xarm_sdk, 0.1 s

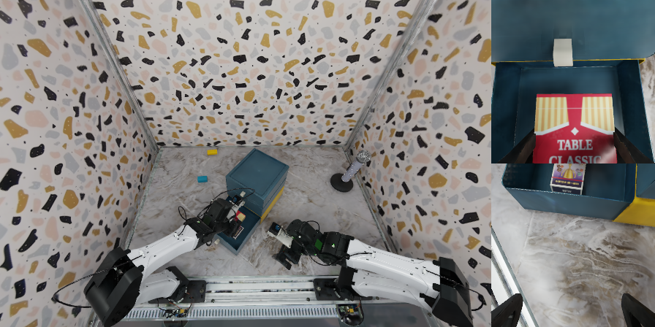R 133 -77 96, 29 49 -82, 87 -50 0, 94. L 244 103 88, 51 -40 -76, -62 -79 0, 65. Camera -121 67 885, 64 -2 -77, -1 -100 1
right.set_servo_cartesian([132.8, -76.7, 95.7, 179.9, -34.6, 60.0])
right.set_gripper_position(842)
left.set_servo_cartesian([244.3, 103.0, 88.0, 179.7, -40.9, -37.8])
left.set_gripper_position(584)

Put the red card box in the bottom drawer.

right.set_servo_cartesian([132.7, -76.5, 95.8, 179.9, -34.5, 59.9])
right.set_gripper_position(849)
left.set_servo_cartesian([242.5, 106.4, 56.0, 179.6, -40.1, -36.8])
left.set_gripper_position(216)
